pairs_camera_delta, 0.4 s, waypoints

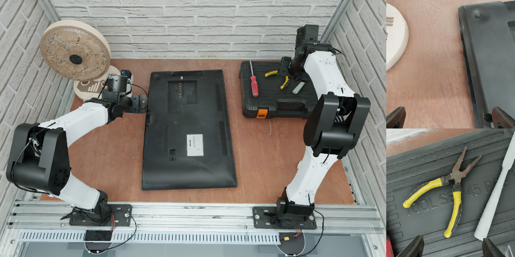R 372 -207 884, 18 1 98, 95 27 -17, 59. L -239 -108 904, 5 -22 98, 100 9 -3, 89. Camera 824, -1 -50 -86

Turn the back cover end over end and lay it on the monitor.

R: position x=-72 y=+77 z=-112 rotation rx=+8.2 ry=-5.9 rz=-13.9 grip=+2 | L: position x=+55 y=+5 z=+6 rotation rx=-29.1 ry=-2.7 rz=-5.0
